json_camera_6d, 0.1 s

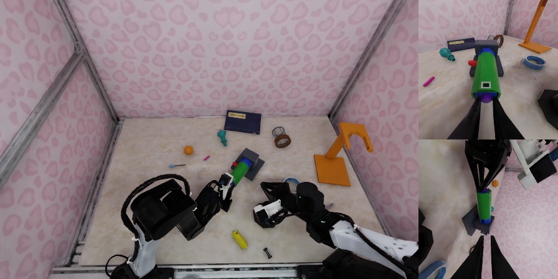R 202 171 821, -59 -31 75, -33 -75 -58, 12. L 81 187 894, 58 -41 71, 80 46 -39, 21. Camera 871, 0 -63 -78
{"right": {"position": [0.202, 0.171, 0.821], "rotation": [-0.737, 0.588, -0.333, -0.335, -0.745, -0.577], "gripper": 0.012}, "left": {"position": [0.081, 0.187, 0.894], "rotation": [0.166, -0.789, -0.592, 0.801, 0.458, -0.386], "gripper": 0.021}}

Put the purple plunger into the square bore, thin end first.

{"right": {"position": [0.202, 0.170, 0.820], "rotation": [-0.737, 0.588, -0.332, -0.334, -0.745, -0.577], "gripper": 0.012}, "left": {"position": [0.074, 0.199, 0.892], "rotation": [0.194, -0.798, -0.571, 0.801, 0.465, -0.377], "gripper": 0.017}}
